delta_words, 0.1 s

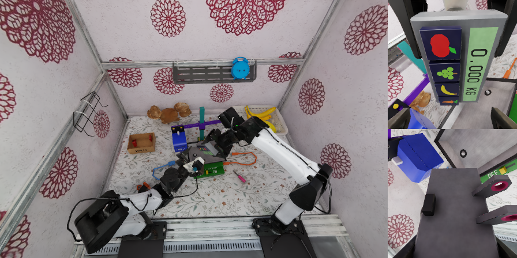R 61 613 399, -58 80 12, 67 56 -48, 72. L 1 668 397, 57 -1 82, 67 59 -45, 92. Camera 881, -1 77 64, 100 2 0

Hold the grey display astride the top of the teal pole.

R left 3 up 5 tipaway 1 ccw 1 tipleft 1 close 40 L close 1
